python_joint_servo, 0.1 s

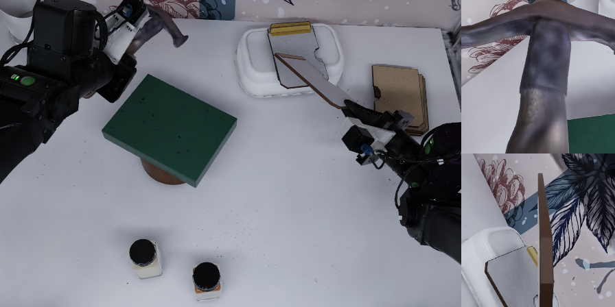R joints -4 88 34 47 -40 -56, 407 -221 196, 79 61 -9, 45 -46 77, 5. L joints -17 93 83 -26 -1 25, 460 164 252, 77 -21 -60, -50 -80 -35, 31. Camera -12 4 833, 45 -3 -89, 1 -100 4
right.servo_j([-0.071, 1.536, 0.592, 0.824, -0.701, -0.977])
right.gripper.move(0.005)
left.servo_j([-0.291, 1.632, 1.449, -0.453, -0.021, 0.431])
left.gripper.move(0.031)

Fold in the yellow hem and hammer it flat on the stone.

right.servo_j([-0.076, 1.550, 0.587, 0.847, -0.712, -0.296])
right.gripper.move(0.000)
left.servo_j([-0.308, 1.717, 1.620, -0.674, -0.024, 0.288])
left.gripper.move(0.001)
